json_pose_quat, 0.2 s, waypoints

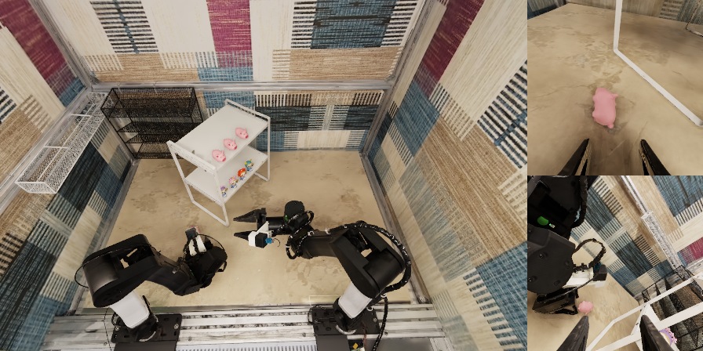R 238 18 204, 1 100 0, 65 0 76, 47. L 272 177 32, 87 24 -42, 30 -95 8, 42. Camera -117 -60 898, 63 -1 -78, -3 -100 -1
{"right": {"position": [0.238, 0.018, 0.204], "rotation": [0.243, -0.247, -0.663, -0.664], "gripper": 0.047}, "left": {"position": [0.272, 0.177, 0.032], "rotation": [0.048, -0.829, -0.152, -0.535], "gripper": 0.042}}

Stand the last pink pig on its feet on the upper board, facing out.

{"right": {"position": [0.234, 0.018, 0.203], "rotation": [0.254, -0.250, -0.663, -0.658], "gripper": 0.046}, "left": {"position": [0.267, 0.192, 0.029], "rotation": [0.078, -0.827, -0.154, -0.535], "gripper": 0.043}}
